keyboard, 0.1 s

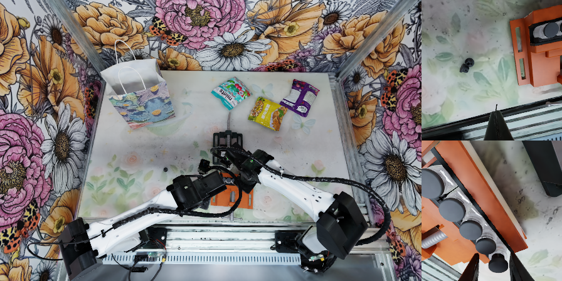R 143 847 146, 2 100 -4, 61 2 79, 31. L -37 788 95, 5 99 16, 96 0 -29, 0. Camera 912, 1 94 35, 100 -1 0

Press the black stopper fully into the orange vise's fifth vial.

R> d4 r11 s2 i1 j2 z11
